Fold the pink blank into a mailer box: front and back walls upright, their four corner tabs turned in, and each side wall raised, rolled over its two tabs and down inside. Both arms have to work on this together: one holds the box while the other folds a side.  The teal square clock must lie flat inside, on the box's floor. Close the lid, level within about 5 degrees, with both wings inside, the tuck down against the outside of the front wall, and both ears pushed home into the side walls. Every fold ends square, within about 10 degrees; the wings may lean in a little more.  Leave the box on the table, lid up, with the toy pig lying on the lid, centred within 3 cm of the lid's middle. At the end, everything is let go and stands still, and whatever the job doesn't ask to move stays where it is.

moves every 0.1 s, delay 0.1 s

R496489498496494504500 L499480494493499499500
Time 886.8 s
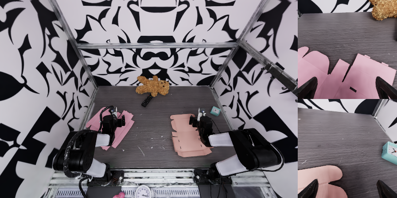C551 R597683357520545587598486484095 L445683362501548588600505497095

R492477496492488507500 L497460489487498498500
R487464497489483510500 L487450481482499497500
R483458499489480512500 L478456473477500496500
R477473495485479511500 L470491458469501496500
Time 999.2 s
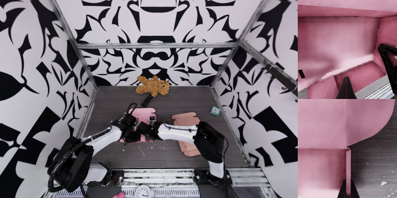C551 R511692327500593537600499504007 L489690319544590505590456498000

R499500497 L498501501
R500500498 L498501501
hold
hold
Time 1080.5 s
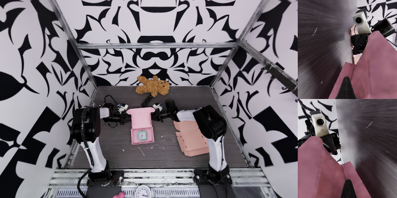C551 R502681352404528491529596495000 L478678353596527509528405487000

hold
R500503499
R500503499
R500503500
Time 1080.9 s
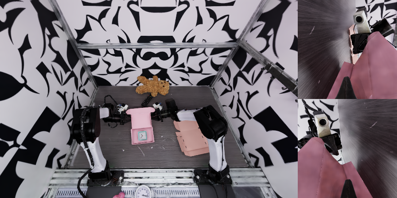C551 R502680352404527490528596495000 L478677352596526509527405488000

R500502500
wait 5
R499506502506500499500 L500505502500499502500
R497510504512500498500 L500510504500499503500
R497514506516500497500 L499513506500498505500
R498518508517500495500 L499516507500498507500
R499521508513501493500 L498519507499498510500
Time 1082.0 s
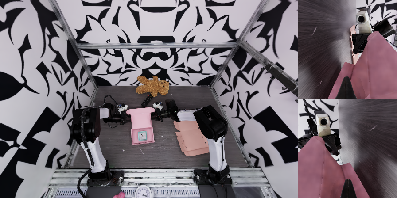C551 R503681353405529492529596504000 L478678353596527510528405488000

R500523507509501490500 L498520507499498511500
R501526506505502487500 L497521506499498514500
R501526506504502485500 L496522505499498515500
R502526505505502483500 L495522504500497517500
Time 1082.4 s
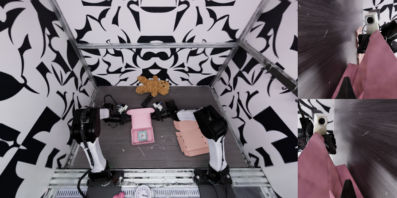C551 R504684355407536496536593512000 L477682354593536512537408488000

R503526503506502481500 L495521503501497519500
R502522501504502485500 L497516503502498515500
R501515501503501490500 L499510504502499511500
R512506502505502491500 L500508505501499507500
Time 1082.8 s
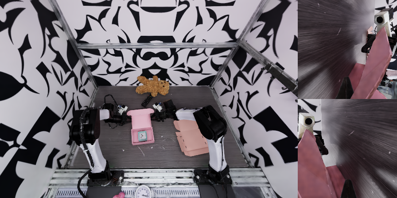C551 R505690355413549499548586515000 L476687354587547514549413489000

R523500503508502490500 L500507503500499505500
R529495500511501489500 L501506503500499504500
R532491498513500488500 L502505503500500504500
R526492496516495489500 L502503503
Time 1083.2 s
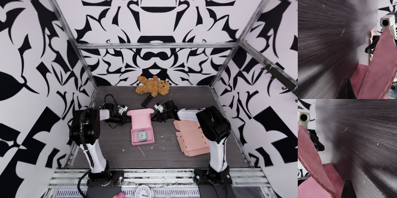C551 R509689354417555502555581520000 L475688354585550514552415489000

R519495492518490489500 L501502502
R514497489519487488500 L499500503
R512498487520486488500 L499500503
R511496486521485488500 L500499502
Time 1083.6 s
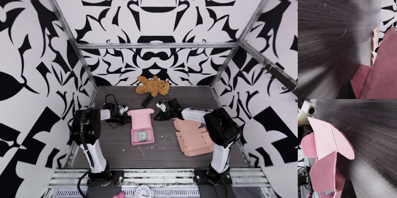C551 R515684353421561506558572539000 L476689354584552514554416489000

R510495486521484489500 L500499502
R507496484521483489500 L500499502
R506497483521483489500 L500499502
R505498482521484488500 L500499502
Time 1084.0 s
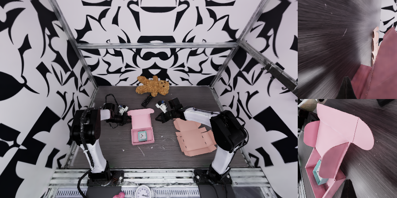C551 R517680350425565508555557561000 L476689354584552514554417489000

R505498483521484488500
R503498483521484489500
R503499484521484489500
R502501483521484489500
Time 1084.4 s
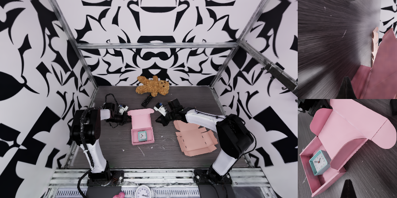C551 R517677345429570510546535582000 L476689355584552514554417489000

R500501483521484488500
R499501484521485489500
R499501485521485489500
R500501485521485489500
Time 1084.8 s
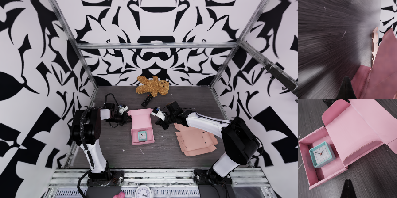C551 R515675339433573513533514593000 L476689355584552514554417489000

R499500487522485489500
R498499487522485489500
R498499487523486490500
R497500488523486490500
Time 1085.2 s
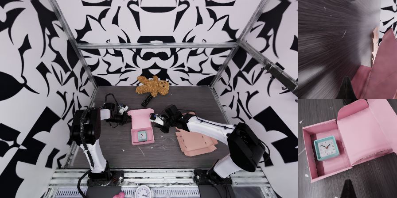C551 R514674334436575517517492598000 L476689355584552514554417489000

R497500490523486490500
R494500493524486491500
R494500494524486491500
R492501494524486492500
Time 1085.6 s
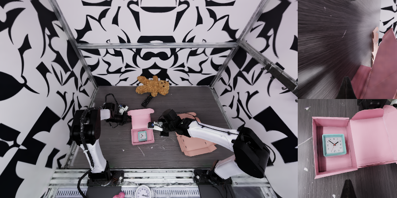C551 R512673329439576521501474597000 L476689355584552514554417489000

R491501495524486492500
R490502496524486492500
R489502497525487492500
R488503498525487493500
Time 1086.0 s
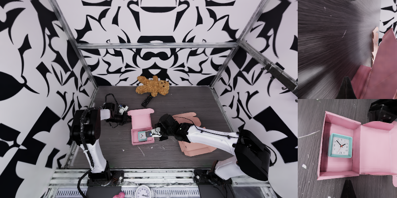C551 R508675325441576527480454586000 L476689355584552514554417489000

R488503498525487493500
R487503499525487493500
R486504499525486493500
R490504502518491495500
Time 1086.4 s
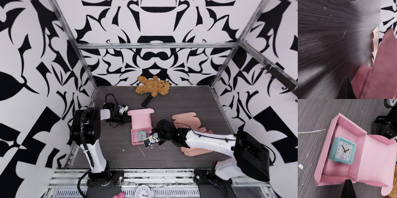C551 R504675321440573533463438570000 L476689355584552514554417489000

R492507502517492494500
R492509502515493494500
R492512499515493493500
R494512500511495494500
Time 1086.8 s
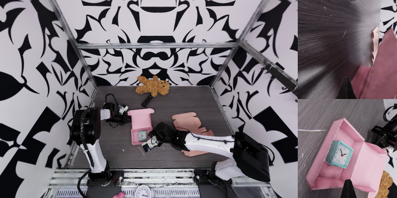C551 R502674320439570537454431556000 L476689355584552514554417489000

R495511501510496495500
R494510502511496495500
R493511500512495495500
R493512499512495495500
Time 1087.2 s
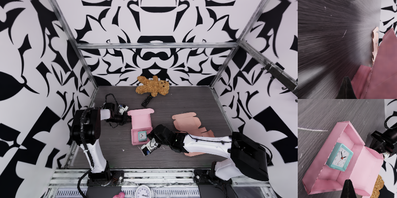C551 R500675319439569539448428546000 L476689355584552514554417489000

R496511501508497496500
R498509503506499497500
R499508504504501498500
R499508503502502498500
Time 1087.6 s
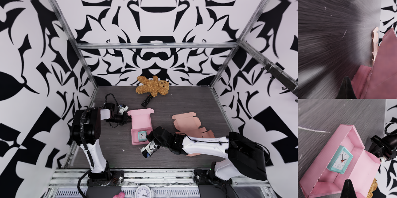C551 R499676318438567541445426539000 L476689355584552514554417489000

R500509503501502498500
R500509502501502498500
R500508502
R499504501
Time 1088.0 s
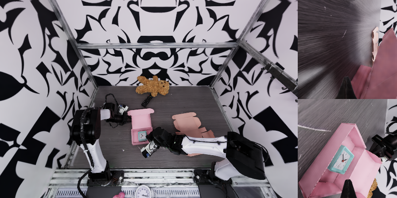C551 R499677319440568542444427539000 L476689355584552514554417489000

hold
hold
hold
hold
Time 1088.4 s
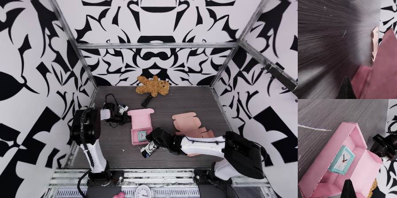C551 R499678319440568543444426539000 L476689355584552514554417489000

hold
R495507503
R490514506
R486518509
R483513511
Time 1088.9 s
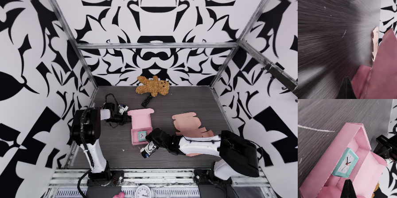C551 R498682319442570542442428539000 L476689355584552514554417489000

R482502512502499504500
R483495511502499505500
R489499507501499504500
R492499505
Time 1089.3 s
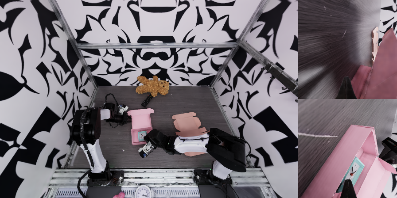C551 R495687321441569542443428539000 L476689355584552514554416489000

R494502503
R496505502
R497506502
R498509501
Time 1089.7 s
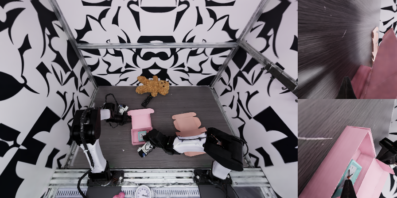C551 R493687322439567543445425538000 L476689355584552514554416489000

R499512501
R500513500498498497500
R502513499498498496500
R504513498497498495500
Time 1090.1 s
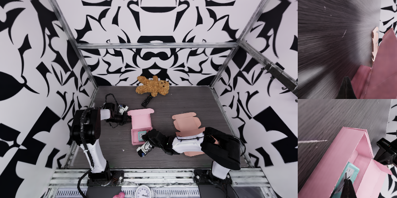C551 R492687322437564544447423537000 L476689355584552514554416489000

R505513498497499495500
R505513498497499495500
R505513498497499495500
R505513498497499495500
R505513498497499495500
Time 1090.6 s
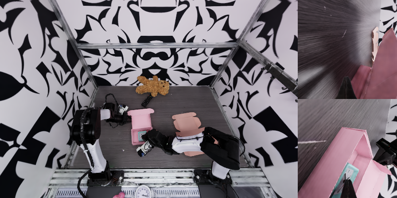C551 R491687323437564544447423536000 L476689355584552514554416489000

R506512497497499495500
R507512497497499495500
R508512496497500495500
R508512496497500495500
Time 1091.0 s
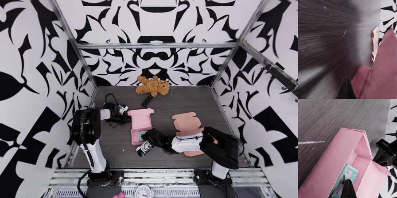C551 R491687323437564544447423536000 L476689355584552514554416489000

R508512496498500495500
R508512496498500495500
R508512496498500496500
R508512496497500496500
R508512496497500496500 L502493500499500492500
R508512496497500495500 L504487499498501485500
R508512496498500496500 L506481498498502481500
R508512496498500495500 L505476496500502480500
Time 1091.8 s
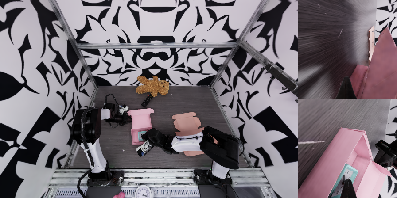C551 R491687323437564543447423536000 L477687354589544512546412490000

R508512496498500495500 L504473494501502483500
R508512496498500496500 L504471491502502485500
R508512496498500496500 L504471488501502488500
R508512496497500496500 L503471485501501491500
